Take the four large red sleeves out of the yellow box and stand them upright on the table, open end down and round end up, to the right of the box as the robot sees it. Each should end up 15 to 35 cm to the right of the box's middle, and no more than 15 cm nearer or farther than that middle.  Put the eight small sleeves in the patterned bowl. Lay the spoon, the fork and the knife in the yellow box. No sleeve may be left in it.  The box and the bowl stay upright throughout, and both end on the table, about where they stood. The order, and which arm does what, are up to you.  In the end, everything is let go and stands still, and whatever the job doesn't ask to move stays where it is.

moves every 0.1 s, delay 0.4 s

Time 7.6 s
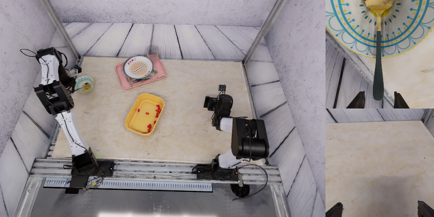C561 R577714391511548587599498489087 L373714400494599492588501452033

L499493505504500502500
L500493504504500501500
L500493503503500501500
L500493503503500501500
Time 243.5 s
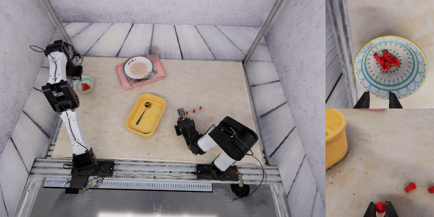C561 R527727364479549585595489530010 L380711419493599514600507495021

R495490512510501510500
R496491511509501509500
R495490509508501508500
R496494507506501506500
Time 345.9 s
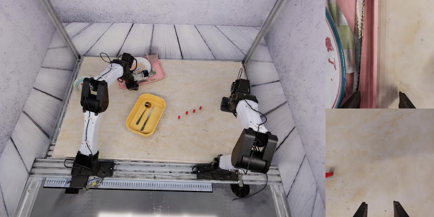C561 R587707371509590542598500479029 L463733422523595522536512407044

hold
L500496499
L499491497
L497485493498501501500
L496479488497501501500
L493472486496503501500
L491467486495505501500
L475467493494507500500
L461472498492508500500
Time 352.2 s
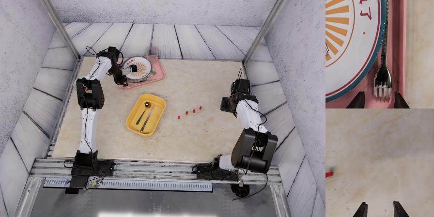C561 R587707371509590542598500479029 L448729425529595512532502405033

hold
L501500500
L501502501
L501504501
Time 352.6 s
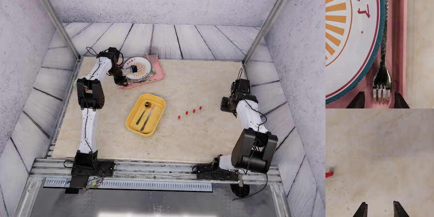C561 R587707371509590542598500479029 L448730425529595511532501405033

L501506502
L501508502
L501509502
L502509501
L502510500
L502510498
L502508498
L501507498
L501507498
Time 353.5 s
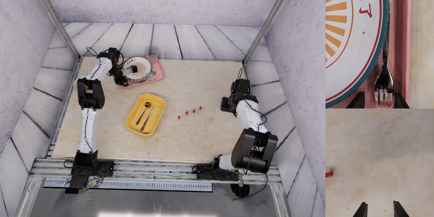C561 R587707371509590542598500479029 L448731426529595512532502405033

L501507498
L501507498
L501507497
L500507498
L500503499
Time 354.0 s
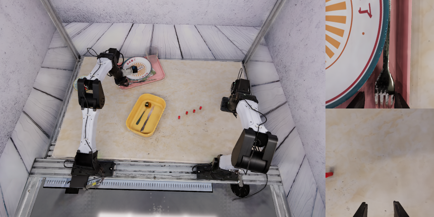C561 R587707371509590542598500479029 L448732426530595512532502405033

L499499502
L498499501
L498499501
L498499500
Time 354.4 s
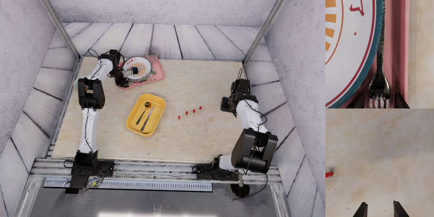C561 R587707371509590542598500479029 L449734425530595511531501405033

hold
hold
hold
L499499500500500500478
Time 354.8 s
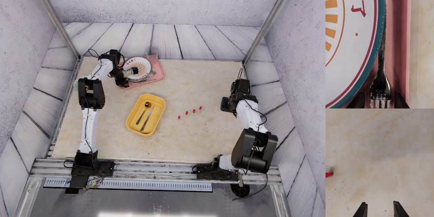C561 R587707371509590542598500479029 L449734425530595511531501405033

L500498500500500500478
L500499500500500500488
L500499500500500500489
L500499500500500500489
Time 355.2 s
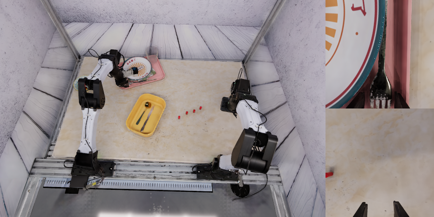C561 R587707371509590542598500479029 L448734425529595511532501405028

L500498500500500500489
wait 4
L499495498499500502490
L498491496497500505490
L499487498498499506490
L501488498499498506490
L504493492498496503490
L507494490500495501490
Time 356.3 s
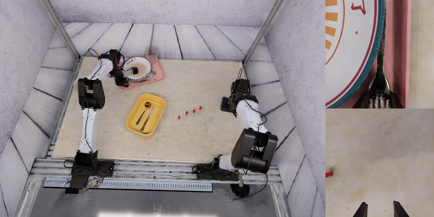C561 R587707371509590542598500479029 L448733425528595511532501405023

L507489484500495499490
L507478483501496498490
L506463481501498496490
L506454478499500494490
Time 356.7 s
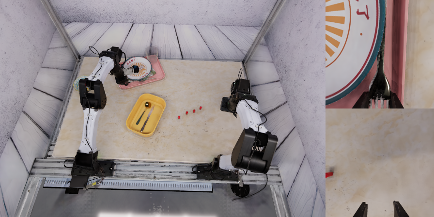C561 R587707371509590542598500479029 L449731424523597510533502406023

L505442480499501494490
L504434482499502495490
L504428491503504495490
L505425497507504495490
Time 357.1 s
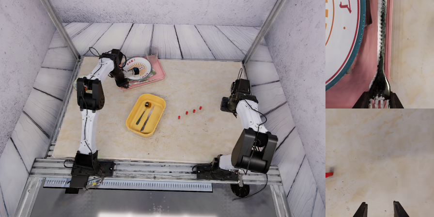C561 R587707371509590542598500479029 L449728419523597508537499407023

L506422492510503495490
L506422485511500496490
L511440461503490499490
L517448445497480501490
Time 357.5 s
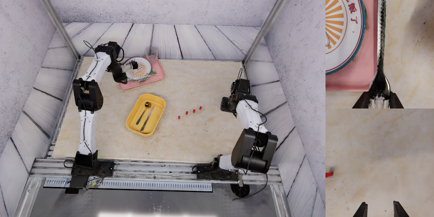C561 R587707371509590542598500479029 L450711417526596510536500407023

L524465429495476503490
L528478428496475503490
L524491425497475503490
L521493430500474503490
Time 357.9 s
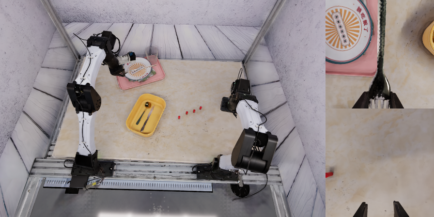C561 R587707371509590542598500479029 L451693412526595516540504408023

L518493437502475502490
L516492443504477501490
L517496454505479500490
L517501461506481499490
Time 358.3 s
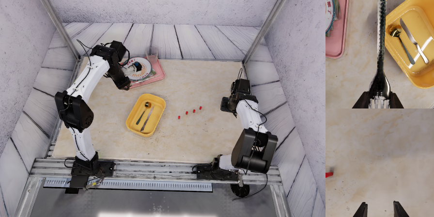C561 R587707371509590542598500479029 L460687384518598510556498417023

L517515472506486498490
L515526481507491497490
L509536492506495497490
L506538501506497497490
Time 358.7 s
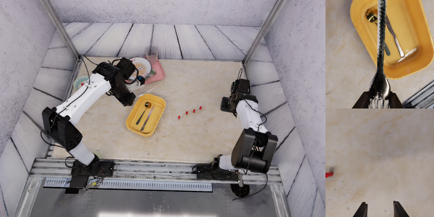C561 R587707371509590542598500479029 L465687363512599512569500428023

L502532504505498498490
L500525503504499498490
L501512504505499498490
L501504505505500498490
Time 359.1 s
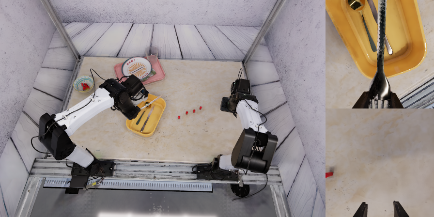C561 R587707371509590542598500479029 L469697352510599511573501432023

L502498506505500498490
L501497505505500498490
L501497504504500498490
L500497504504500498490
